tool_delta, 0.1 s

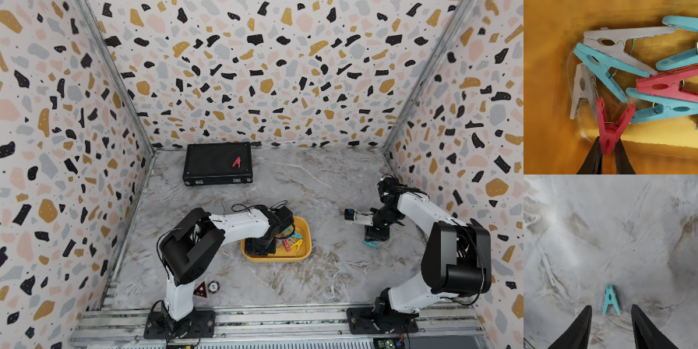R 395 812 404, -10 99 3, 31 0 95, 41. L -2 851 353, -14 99 9, 99 14 -1, 13. Camera 879, 1 77 64, 100 -2 0

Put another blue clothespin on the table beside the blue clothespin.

R538481465501503491495 L505496434496506498495
